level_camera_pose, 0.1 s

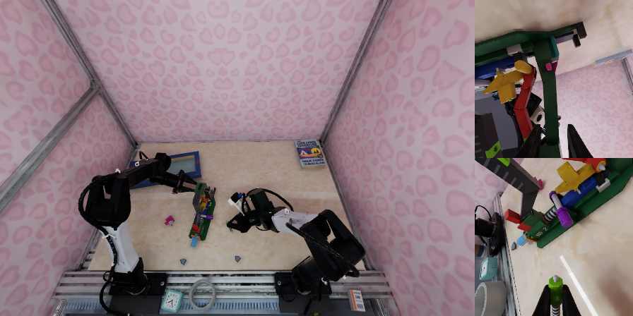R -44 814 320, -83 56 1, 42 61 67, 12. L -204 770 473, 89 46 -6, 20 -28 94, 28. Camera 884, -1 77 64, 100 2 0
R489704330417556501542561567012 L449693368589546494520472594028

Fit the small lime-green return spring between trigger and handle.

R483697336408538512537573557000 L450692367591541492519477595028
